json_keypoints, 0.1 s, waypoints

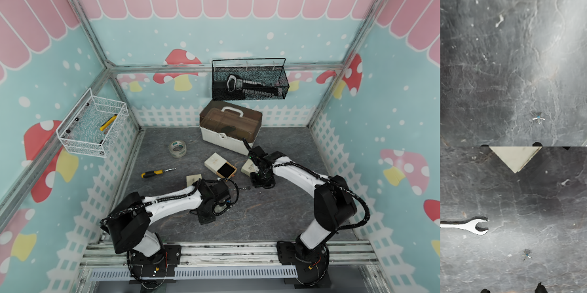R 278 -152 76, 9 3 -100, 12 -99 -2, 27. L 138 101 53, -1 2 -100, -96 -28 1, 26. Camera -124 46 887, 62 -1 -78, -1 -100 1
{"right": {"points": [268.1, -155.0, 195.9, 275.7, -128.7, 76.7, 281.2, -175.0, 76.0]}, "left": {"points": [139.3, 98.6, 172.8, 115.5, 94.7, 53.1, 159.5, 107.5, 52.7]}}

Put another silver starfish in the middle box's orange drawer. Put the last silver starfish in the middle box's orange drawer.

{"right": {"points": [269.4, -159.6, 190.5, 270.3, -136.5, 70.3, 273.2, -184.5, 70.7]}, "left": {"points": [128.2, 101.6, 186.7, 107.2, 88.9, 67.0, 151.3, 103.8, 66.7]}}
